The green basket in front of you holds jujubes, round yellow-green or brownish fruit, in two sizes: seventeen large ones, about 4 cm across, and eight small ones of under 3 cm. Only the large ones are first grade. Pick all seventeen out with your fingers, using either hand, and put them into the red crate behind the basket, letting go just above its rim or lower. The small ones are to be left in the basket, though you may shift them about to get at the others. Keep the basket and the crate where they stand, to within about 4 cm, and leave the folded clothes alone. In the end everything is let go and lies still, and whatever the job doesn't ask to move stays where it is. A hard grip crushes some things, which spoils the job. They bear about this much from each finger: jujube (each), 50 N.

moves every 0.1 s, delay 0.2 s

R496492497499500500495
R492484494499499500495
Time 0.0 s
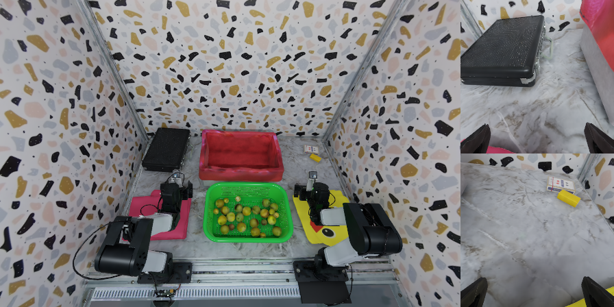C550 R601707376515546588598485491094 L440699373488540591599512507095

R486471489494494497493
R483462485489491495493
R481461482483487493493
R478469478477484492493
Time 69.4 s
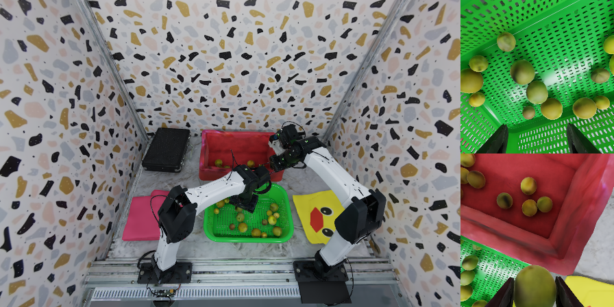C550 R553671377483591537592501539039 L517695340503600503591499460060

R499490501503500501500 L495505491497499503500
R500493500 L496502493498499502500
R500493500 L497500497
R500494500 L498499499
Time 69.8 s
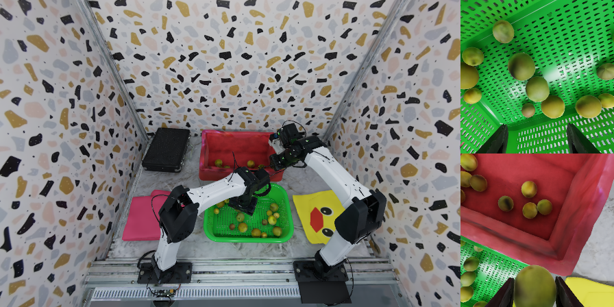C550 R553669378483591539592501539039 L515698338500600500592500461060

R500494500
R500494500
R500495500
R500498500
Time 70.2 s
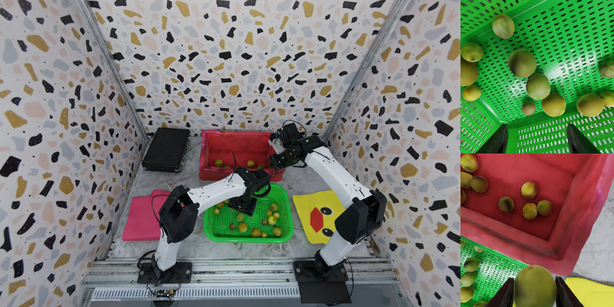C550 R553668378482590539592501539039 L515698337499600499592500461060

L500498501
L500498501
L501498501
L501498501
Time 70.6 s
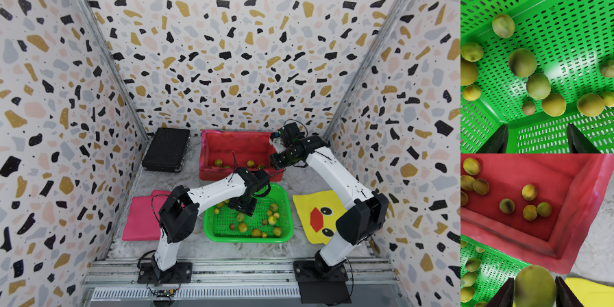C550 R553667378482590541592501539039 L515698337499600499592501461060

L501498500
L501498500
L501498500
L501498500
L501498501
L501498500
R494502507 L503508502
R488502515 L505517503
R482502525 L504529503
R477506529 L504539503
R476515527496500499500 L504541503
R478520524496500499500 L505540504
R481527521496501499500 L506535505
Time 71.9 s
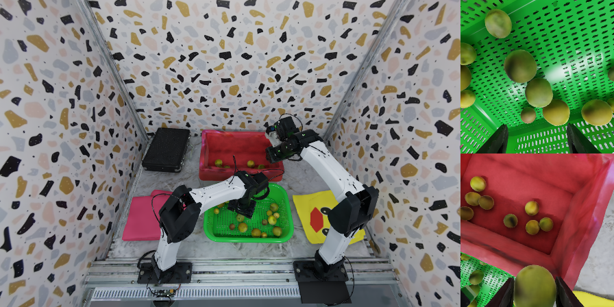C550 R547665387480588543592502540039 L514704336499600499592501461060

R482531520496501499500 L505531505
R483534519 L505526504
R483534520 L503522503
R485531518 L503518503500501500495
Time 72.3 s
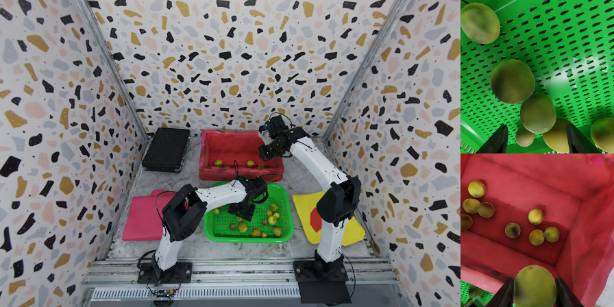C550 R542672393480589540592503540039 L515712337499600499592500461060

R487530516 L502515502499501501495
R491524511499500500517 L501514501499501501493
R494519506499500499517 L500513501499500501493
R496508497498500499510 L500512501499500501493
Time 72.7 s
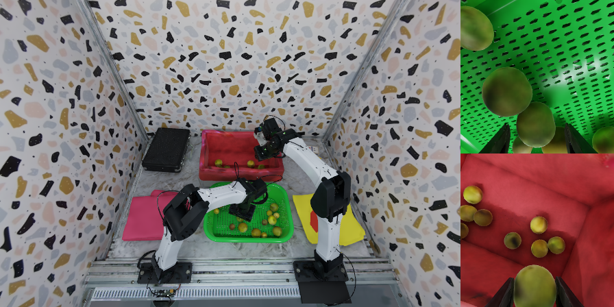C550 R538678398479589542592503540045 L516714337500600500592500461054

R497501490496500499500 L499512501499501501493
R499490480493499499500 L499512500499501501493
R500479471491498499500 L499510500499501501493
R500476473492498499500 L499507500499501501493
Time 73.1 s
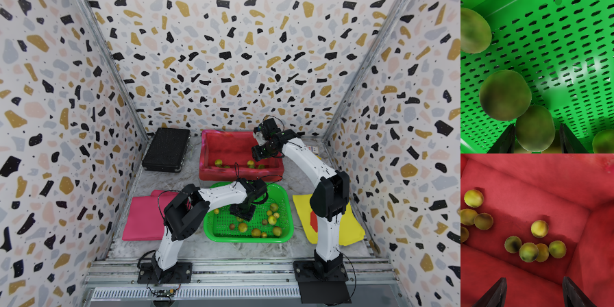C550 R538678398479588542592503540055 L516715337500600500592500461045

R505480465490498500500 L500493501500500500493
R510486456488497500500 L501483500500501500493
R514491450486497500495 L501468500501500500495
R516495450486496500495 L501454501502500499495
